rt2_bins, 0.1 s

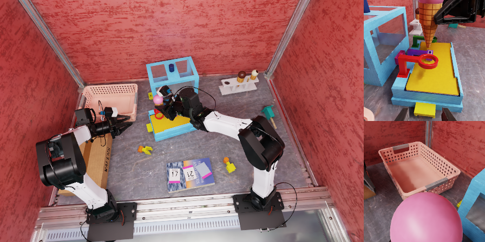R 407 83 194, 52 80 -31, 84 -54 3, 38. L 362 234 140, 36 -92 -18, -93 -37 0, 29. Camera -119 4 887, 53 -1 -85, -6 -100 -2

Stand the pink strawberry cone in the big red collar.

0 127 128 123 128 128 129 162 128 128 128 128 128 128 169
